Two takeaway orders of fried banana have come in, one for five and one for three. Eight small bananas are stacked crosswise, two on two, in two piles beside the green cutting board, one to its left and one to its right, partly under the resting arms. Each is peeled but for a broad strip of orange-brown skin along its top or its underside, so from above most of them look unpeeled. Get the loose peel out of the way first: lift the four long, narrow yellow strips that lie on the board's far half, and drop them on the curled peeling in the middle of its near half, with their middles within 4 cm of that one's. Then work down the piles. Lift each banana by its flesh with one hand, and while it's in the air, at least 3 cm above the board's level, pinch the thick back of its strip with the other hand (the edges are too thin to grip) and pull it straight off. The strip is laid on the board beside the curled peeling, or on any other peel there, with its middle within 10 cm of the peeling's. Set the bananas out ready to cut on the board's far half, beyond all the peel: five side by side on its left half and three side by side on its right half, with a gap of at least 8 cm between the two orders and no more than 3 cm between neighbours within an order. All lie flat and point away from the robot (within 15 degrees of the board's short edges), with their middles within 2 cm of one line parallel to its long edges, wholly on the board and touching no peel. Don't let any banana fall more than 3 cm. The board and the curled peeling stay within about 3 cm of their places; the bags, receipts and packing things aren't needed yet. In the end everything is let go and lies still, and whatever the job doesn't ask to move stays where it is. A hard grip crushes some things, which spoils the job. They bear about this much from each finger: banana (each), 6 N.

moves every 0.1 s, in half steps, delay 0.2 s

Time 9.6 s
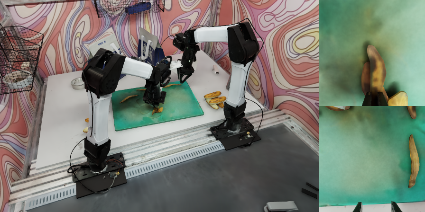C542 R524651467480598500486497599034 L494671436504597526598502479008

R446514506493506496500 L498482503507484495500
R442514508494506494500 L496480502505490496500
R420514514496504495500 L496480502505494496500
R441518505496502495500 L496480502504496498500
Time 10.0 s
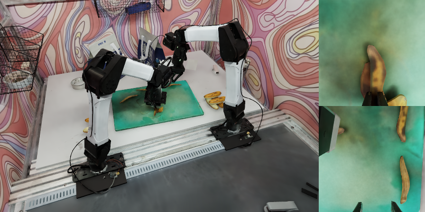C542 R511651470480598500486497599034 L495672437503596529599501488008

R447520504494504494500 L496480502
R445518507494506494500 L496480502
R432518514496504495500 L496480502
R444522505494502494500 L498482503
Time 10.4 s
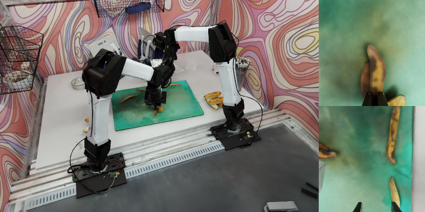C542 R501652473480598500486497599034 L495671437503596529599500489008

R459524499493502492500 L501486505
R470520499493504492500 L504490505
R470520499495504493500 L502496504
R476522498495502493500 L502496504
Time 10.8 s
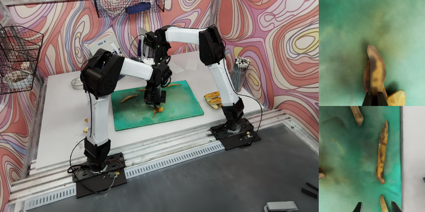C542 R491652475479598500486497599034 L494670436503595530599501490008

R481522496495502493500 L502496504
R486522496495502493500 L504496505
R486522496495502493500 L504496505
R486522496495502493500 L502496504
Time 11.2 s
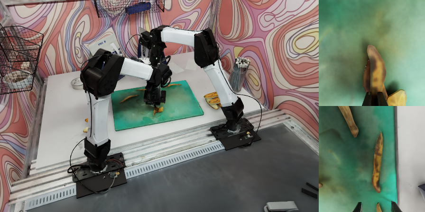C542 R486652476479598500486497599034 L494670436503595530599501490008

R486524496494502494500 L502496504
R490524494495502493500 L502496504
R495522493495502493500 L504496505
R498522492495500493500 L505496503
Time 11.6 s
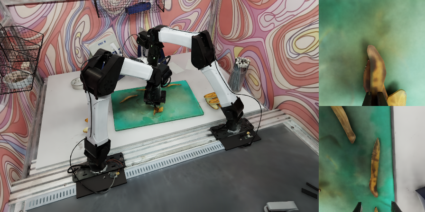C542 R484653477480598500487497599034 L494670436503595530599501490008

R502522492494500494500 L503496502
R501522494494500494500
R501522494494500494500
R501522494496500495500
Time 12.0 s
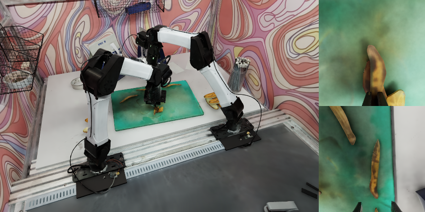C542 R484653477480598500487497599034 L494669437503595530599500490008

R501520494496500495500
R501512494
R500510496
R502508497
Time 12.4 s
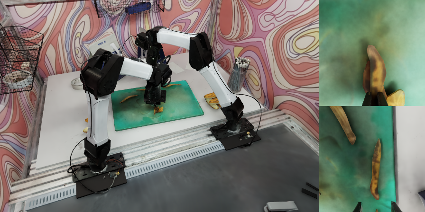C542 R484655476482598499486499599034 L494669437503595530599500490008

R501504498
hold
hold
R496526500
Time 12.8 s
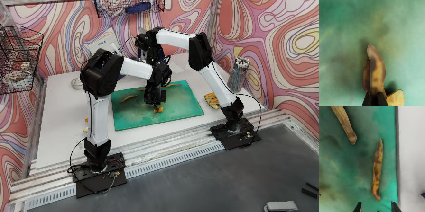C542 R484656476483598498487500599034 L494669437503595530599500490008

R487550502
R481574505
R471582511504502505500
R472566512504502505500
R476552514505502507500
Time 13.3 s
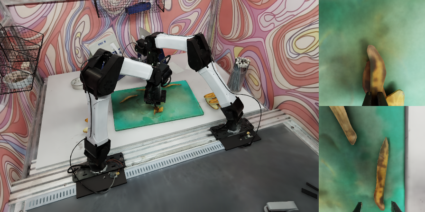C542 R484667475486599495487503599034 L494669437503595530599500490008

R479538516507502508500
R485524514505502507500
R486508513505500507500
R487506511504500505500 L500502500500500500526
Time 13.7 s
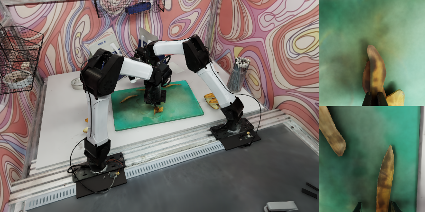C542 R482673475485599496487502599034 L494669437503595530599500490008

R487506511504500505500 L500502500500500500526
R487506511504500505500 L500502500500500500515
R487506511504500505500
R487506511504500505500
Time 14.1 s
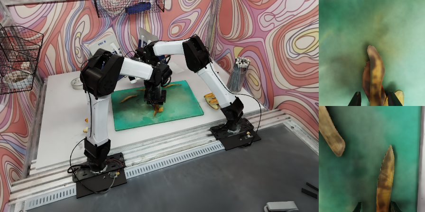C542 R482673475485599496488502599034 L494669437503595531599500490033

R487506511504500505500
R487506511504500505500 L498480499
R489506512504500505500 L498460499
R493504508 L498446499
R498504503 L500440500
R500504500500500500473 L470460487499510502500
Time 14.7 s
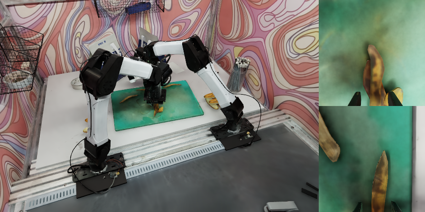C542 R481673476482598498488500599034 L495665437504595531599499490033

R502504501500500500473 L441482475497520505500
R503490499500508500487 L414496464495530504500
R504476500501516498500 L407502465494534503500
R504466500499520497500 L425502470495536501500
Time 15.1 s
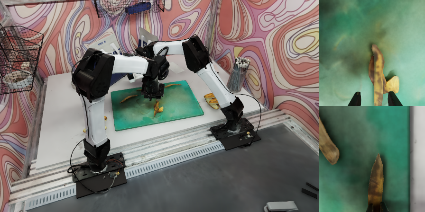C542 R480673476482598498489500599009 L486659435506594532598500482033

R506448494500528500500 L432502477497542501500
R509430489500536500500 L432504482497548501500
R510430487502532501500 L442506488496542500500
R515422474502538504500 L442504497496544500500
